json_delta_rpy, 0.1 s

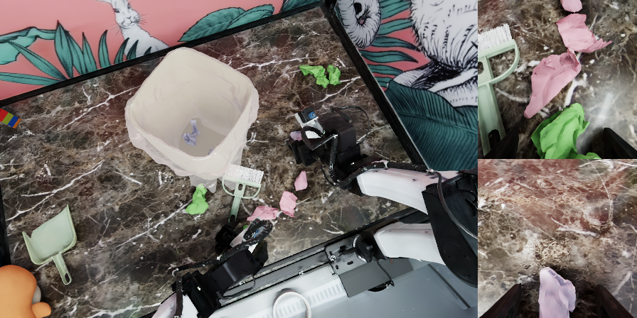R 329 -276 14, 69 12 -71, 17 -98 0, 72. L 129 -41 14, 35 -61 -71, -87 -50 0, 81. Camera 131 -10 750, 26 -10 -96, -36 -93 0

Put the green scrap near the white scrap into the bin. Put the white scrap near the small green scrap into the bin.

{"right": {"rotation": {"roll": 0.1, "pitch": 0.0, "yaw": 0.1}, "grip": 0.63}, "left": {"rotation": {"roll": -0.2, "pitch": 0.0, "yaw": 0.1}, "grip": 0.72}}
